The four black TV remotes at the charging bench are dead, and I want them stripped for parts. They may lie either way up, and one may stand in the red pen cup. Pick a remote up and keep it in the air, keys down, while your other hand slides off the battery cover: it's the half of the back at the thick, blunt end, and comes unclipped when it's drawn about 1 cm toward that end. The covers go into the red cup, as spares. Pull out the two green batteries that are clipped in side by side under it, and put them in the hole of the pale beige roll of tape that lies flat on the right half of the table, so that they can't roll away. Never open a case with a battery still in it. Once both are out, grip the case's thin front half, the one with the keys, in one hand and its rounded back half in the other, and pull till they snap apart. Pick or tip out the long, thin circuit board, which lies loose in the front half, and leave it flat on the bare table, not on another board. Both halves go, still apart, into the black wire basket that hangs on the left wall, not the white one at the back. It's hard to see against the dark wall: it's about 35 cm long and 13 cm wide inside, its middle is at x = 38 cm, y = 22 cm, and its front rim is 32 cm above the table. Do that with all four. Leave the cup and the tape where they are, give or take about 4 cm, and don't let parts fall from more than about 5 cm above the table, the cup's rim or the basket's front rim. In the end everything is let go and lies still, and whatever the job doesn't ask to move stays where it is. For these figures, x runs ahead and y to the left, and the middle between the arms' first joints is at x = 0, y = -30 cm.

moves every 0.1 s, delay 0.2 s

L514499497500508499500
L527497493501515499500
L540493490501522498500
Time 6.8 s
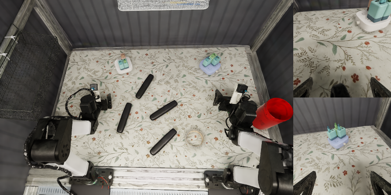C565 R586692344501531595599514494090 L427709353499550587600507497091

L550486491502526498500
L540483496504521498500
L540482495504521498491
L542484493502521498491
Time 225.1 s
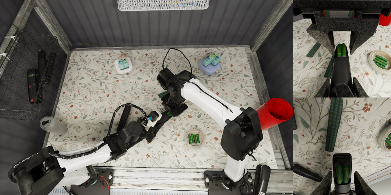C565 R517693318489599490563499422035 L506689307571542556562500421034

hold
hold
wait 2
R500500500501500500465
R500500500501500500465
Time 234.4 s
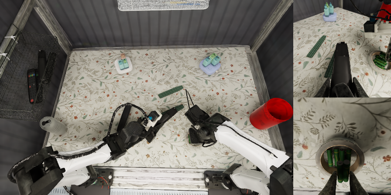C565 R549709289499600502600501504019 L506689307571542556562500421034

R500509504
R501509504
R501509504
R501507503
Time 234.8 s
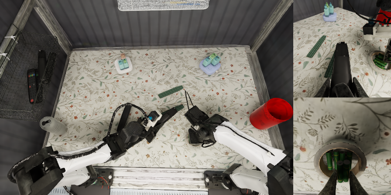C565 R549711289499600503600501504019 L506689307571542556562500421034

R501506503
R501505503
R502504503
R502504502
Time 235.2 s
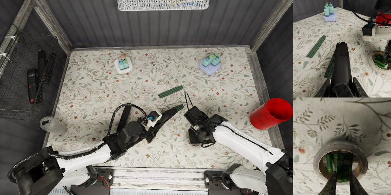C565 R548712290499600503600501504019 L506689307571542556562500421034

R502504502
R501503502
R501502502
hold
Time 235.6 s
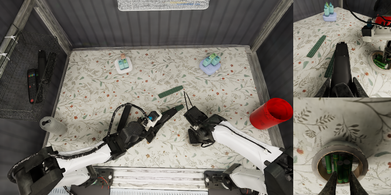C565 R549713290500600502600500505019 L506689307571542556562500421034

hold
hold
hold
hold
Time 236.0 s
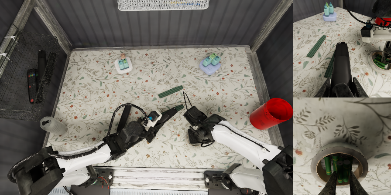C565 R549714290500600502600500506019 L506689307571542556562500421034

R500499500500500500514 L497490497502506496490
R500499500500500500511 L493480495504512492490
R500488501501500500509 L490470491505517489490
R499477501 L488464487507520486490
R499469501 L492463483508523485490
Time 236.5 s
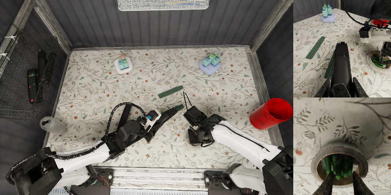C565 R549713290500600502600499506030 L505687308575540553558499419034

R499464501 L494466480508526486490
R501472498502498503500 L494466478508527486490
R502481496503496504500 L494464476509527485490
R500485496506491509500 L493463474509528485490
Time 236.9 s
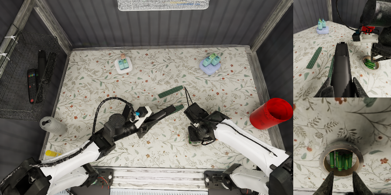C565 R548706292499600505600500506029 L500677308586528542545496411034

R497485497509488513500 L493463473510528485490
R493485497511485516500 L493466474509526486490
R488484499513483517500 L494467475509524487490
R482482502513482518500 L496473477507521489490
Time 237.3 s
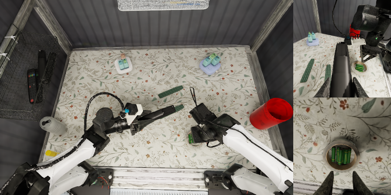C565 R549701291492599512599506513029 L497668306596513525526496403034

R479481504514482519500 L496478481505518491490
R477478505514481520505 L497483485503514493490
R475477505515481520505 L497486488502510495490
R472474506515481520507 L498489491502507497490
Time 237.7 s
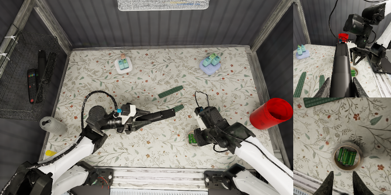C565 R547696291475594523594517529030 L495661302600502509509499400034

R470473505516480521500 L499492493501505498490
R469471506516480521505 L499494496501503498490
R468470506517480522500 L498495497
R466468506517480522506 L498496498
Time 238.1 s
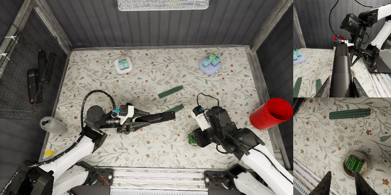C565 R541691293457585529585526546038 L495659300600499503503501400034

R466466506518480523500 L498498498
R466464506518480523506 L499498499
R466463506519480523500 L499500499
R466462505520479523505
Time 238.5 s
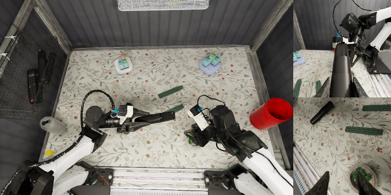C565 R534685295439573532571532563045 L495658300600498502502502400034

R466462504520479523500
R467463503520479524505
R468463503520479524500
R470464502520479524505
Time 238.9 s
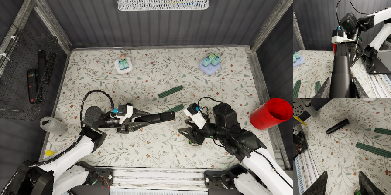C565 R527678297423557530554532577051 L495657299600497502502502400034

R471462501521479524500
R473463500522479524500
R475463498522480524500
R477465497523480524500
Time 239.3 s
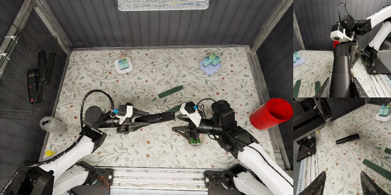C565 R519673299411538523536529589056 L495657299600497502502502400034

R480465496523480524500
R483467494522481522500
R487469492520482521500
R491471491518485518500
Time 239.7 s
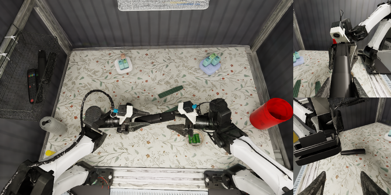C565 R513670301403519513517520596056 L495657299600497502502502400034

R494475490516487516500
R497478489513490512500
R498481490511491510500
R494482490508493507500
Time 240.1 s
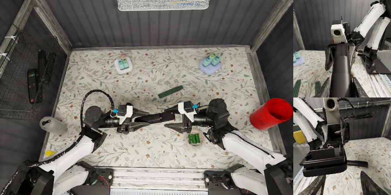C565 R509666302400505504504509599056 L495657299600497502502501400034

R491485491506495505500
R491487492504497503500
R490486493504497503500
R490486497503499503500
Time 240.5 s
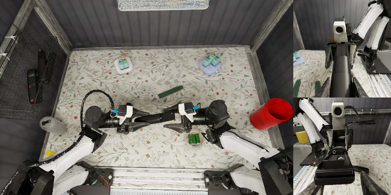C565 R508664301400500499499504600056 L495658299600497502502501400034

R490485499503499503500
R492485500503499503500
R493486501503500503500
R493487501502500502500
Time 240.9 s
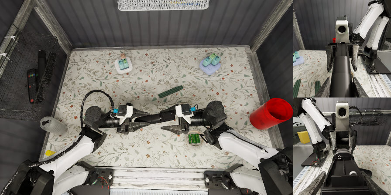C565 R505663299400500498498503600056 L495658299600497502502501400034

R492487500502499502500
R492487500502499502500
R494489500
R496491500
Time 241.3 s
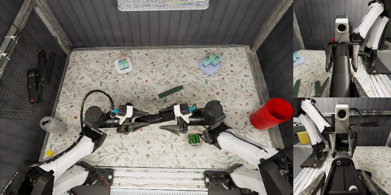C565 R504662299400499498498502600056 L495658299600497502502501400034

R497491500
R497490500
R497490500
R498491500
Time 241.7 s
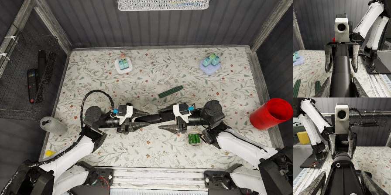C565 R503662299400499498498502600056 L495658299600497502502501400034

R499494499
R500497499
R500497499
R500497500
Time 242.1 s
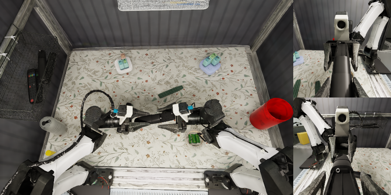C565 R503660300400498497497501600056 L495658299600497502502501400034

R500498500
R500498500
hold
hold
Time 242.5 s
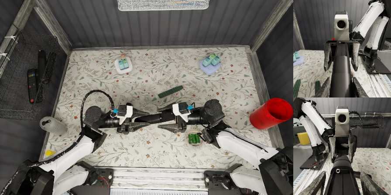C565 R503660300400498497497502600056 L495658299600497502502501400034

hold
hold
hold
R500500499500500500460
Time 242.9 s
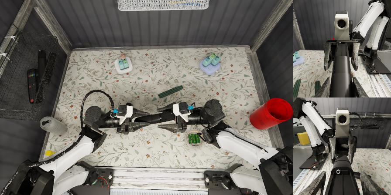C565 R503659300400498497497501600057 L495658299600497502502501400034

R500500500500500500460
R500500500500500500461
R500500500500500500465
R500500500500500500465
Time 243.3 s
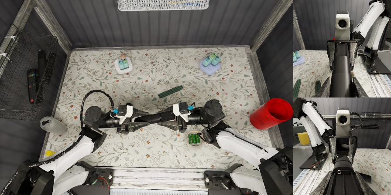C565 R503659300400498497497501600035 L495658300600497502502501400034

R500500500500500500466
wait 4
R501502500 L500498499
R501504500 L500496499
R501505500 L499495499
R502507500 L499493499
R502508500 L499490499
R503510500 L499488499
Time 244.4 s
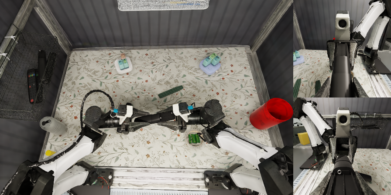C565 R502660300400498497497501600035 L495658300600498502502500400034

R503510500 L499488499
R503509500 L499488500
R503509500 L500488500
R503509500 L500489500
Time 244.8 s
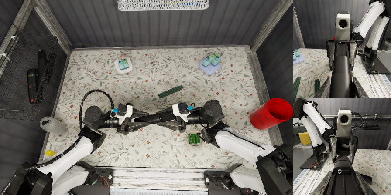C565 R502660299400497495495500600035 L494658299600499503502499400034

R503509500 L500489500
R503509500 L500488500
R503509500 L500489500
R502509500 L499489501503500499490
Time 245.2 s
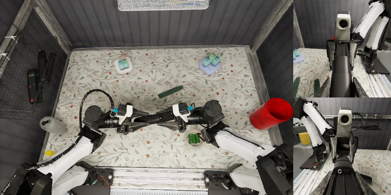C565 R502660299400496495495499600035 L494658299600499502502498400034

R502509501498501498490 L499490501504500499490
R501506501 L500493501503500499490
L501502500
R499497500 L501507499
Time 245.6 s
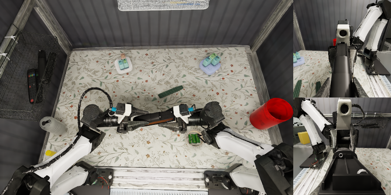C565 R503662299400498497497501600035 L494654300600497502502501400034

R499497500 L501507499
R499496500 L501506499
R499496500 L501506499
R499496500 L501505499
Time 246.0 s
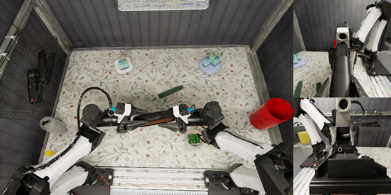C565 R503663299400498497497502600035 L494654300600497502502501400034

R499496500 L500504499
R499496500 L500503499
R500496500 L500502499
R500496501
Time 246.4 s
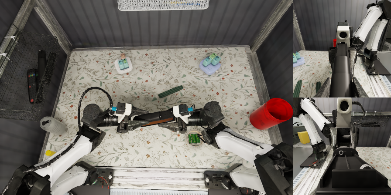C565 R503663299400498497497502600035 L494654300600498502502501400034

R500496501
R500497500
R500498499
hold
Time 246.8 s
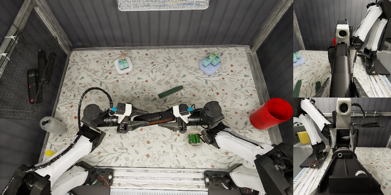C565 R503663299400498497497501600035 L494655300600498502502501400034

hold
R504499500 L492502499
R508498500 L485503499
R517497500 L473503498
R524497499 L464498496
R521502497495498498490 L469494494501498501490
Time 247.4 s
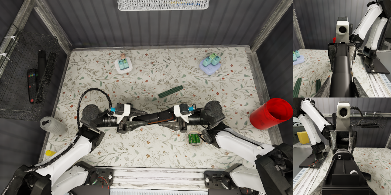C565 R504662300400497498498500600035 L492657300600499502502500400034

R515508492489496496490 L478493492499496502490
R509521488480494493490 L479493495496491504490
R507529486475494490490 L474497503493484506490
R502540484471494489490 L467497512490479508490
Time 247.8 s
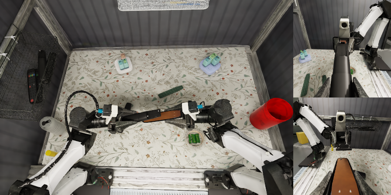C565 R510658301400497498498499600035 L482654300600498507507504400034

R498548480469494489490 L465494518489477508490
R493555478469494489490 L463491523488477508490
R490559478470494489490 L463492523488478507490
R491549482476496491490 L471496517489483506490
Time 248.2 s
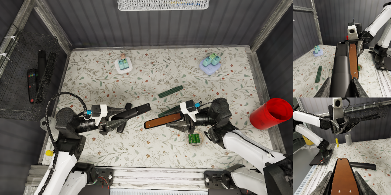C565 R510666298400503495495519598035 L472650303597504526526504403034

R491545483478497492490 L471493516490484506490
R490542483481497493490 L469490518491483506490
R490540484483497494490 L470488518493484505490
R492539485482498494490 L469488519493484505490
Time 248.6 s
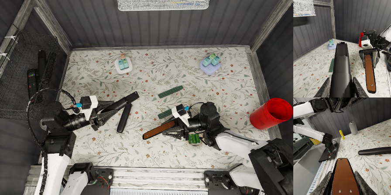C565 R506680293401509488494543590035 L463646309590511543543501410034

R492535486483498495490 L468488519492484505490
R493533485484498495490 L467485520493484505490
R494528486485497496490 L466483520494483505490
R497523488486497496490 L465484520494483505490
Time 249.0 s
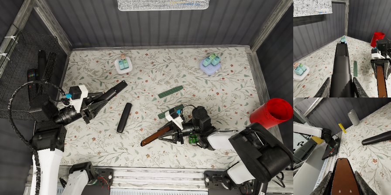C565 R503691290402513484495559581035 L453641317581518556557500418034

R498519489487497497490 L465484520494483505490
R499515490489497497490 L464481520495483506490
R499512491491497498490 L464481520495483506490
R499509492492497498490 L463482520495483505490
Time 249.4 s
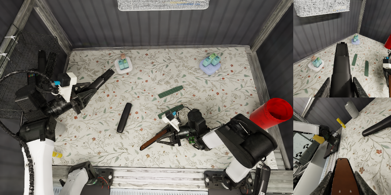C565 R501698288403515481496569572035 L443636325569524568570500428034

R500507493493497499490 L462483520495483505490
R500506493494497499490 L461484520495482505490
R501506493495497499490 L461483519495482505490
R501506492490497498490 L460483519495482505490
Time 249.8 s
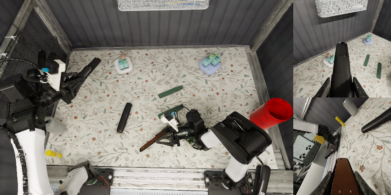C565 R501700288403515480498574568035 L432630334557530577580503440034

R501508492485498497490 L458483518495481505490
R502509492482499496490 L460484517495482505490
R502510491480499495490 L459485516495481505490
R502508491479499495490 L457486516495480505490
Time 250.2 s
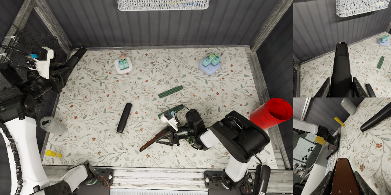C565 R500701288403516480500579562035 L421625342542535584588506453034

R502508492480499496490 L459487513496481504490
R502509492479499496490 L457489512496480505490
R501509492478499495490 L455489512496479504490
R502506492481499496490 L460489510496480504490
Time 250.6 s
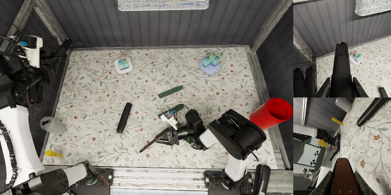C565 R500703288403516480505588547035 L410622349526540588594511467034

R502505492479499496490 L457491508496479504490
R502507491477500495490 L454494506496477504490
R502507491480499496490 L461494503497480503490
R502506491480499496490 L462496502497480503490
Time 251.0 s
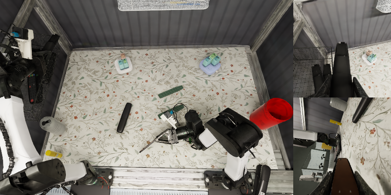C565 R500704288403516480509595530035 L399621355509544590597516482034

R502506492479499496490 L463497500498481504490
R502504491476500495490 L465496498499482504490
R502502491475500495490 L467497497499483504490
R502500491474500495490 L474493497501486503490
